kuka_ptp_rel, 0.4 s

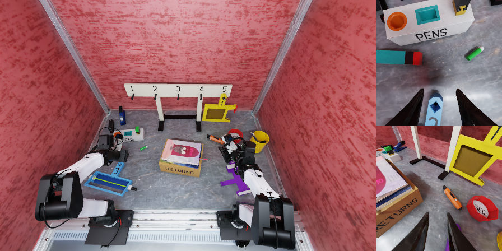R joints -7 67 26 10 -33 -23, 330 -253 138, 77 45 -45, 54 -84 9, 30. L joints 6 80 39 -19 4 10, 318 325 61, 50 -2 -87, -9 -100 -3, 61. Camera -125 -63 881, 63 0 -77, 1 -100 0

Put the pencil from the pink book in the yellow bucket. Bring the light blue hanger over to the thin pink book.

R: PTP_REL {A1 2.07, A2 9.60, A3 19.98, A4 -39.90, A5 -6.61, A6 -27.95}
R: GRIP(29.8)
L: PTP_REL {A1 1.26, A2 10.23, A3 13.45, A4 -26.07, A5 -4.99, A6 6.56}
L: GRIP(60.4)
